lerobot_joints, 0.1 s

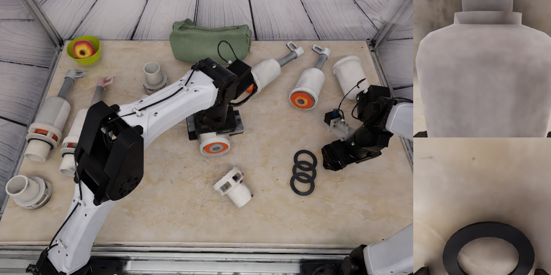R joints -10 102 58 -46 0 -30, 293 -355 16, 1 0 -100, 34 -94 0, 78. L joints -42 137 120 -72 -2 -52, 354 -5 51, 5 1 -100, 17 -99 0, 85. Camera 5 1 695, 47 2 -88, 1 -100 -1
{"right_j1.pos": -9.5, "right_j2.pos": 101.9, "right_j3.pos": 58.5, "right_j4.pos": -46.3, "right_j5.pos": 0.1, "right_j6.pos": -29.6, "right_grip.pos": 91, "left_j1.pos": -42.0, "left_j2.pos": 136.7, "left_j3.pos": 120.1, "left_j4.pos": -72.2, "left_j5.pos": -1.6, "left_j6.pos": -51.9, "left_grip.pos": 99}

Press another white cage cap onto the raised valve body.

{"right_j1.pos": -9.5, "right_j2.pos": 102.1, "right_j3.pos": 58.6, "right_j4.pos": -47.3, "right_j5.pos": 0.4, "right_j6.pos": -30.1, "right_grip.pos": 91, "left_j1.pos": -42.0, "left_j2.pos": 137.1, "left_j3.pos": 119.9, "left_j4.pos": -72.3, "left_j5.pos": -1.3, "left_j6.pos": -51.7, "left_grip.pos": 100}
